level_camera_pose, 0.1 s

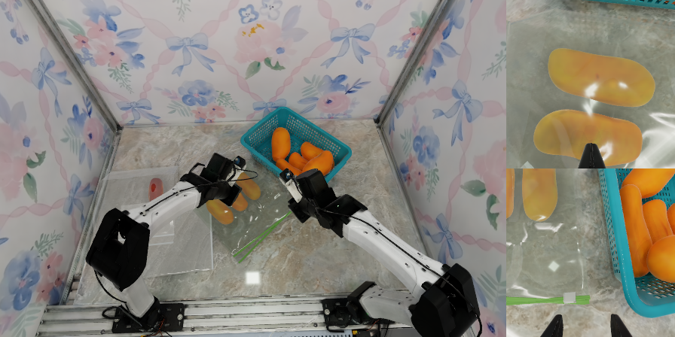R 134 766 391, -20 79 57, 76 -24 60, 35. L -76 830 457, 30 85 43, 80 2 -59, 0. Camera 918, -1 84 55, 100 1 0
R533691348480579557576476560035 L481707364530585543580502441000

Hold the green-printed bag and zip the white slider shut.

R535693342476579556571475566034 L481715363530587540579500439000
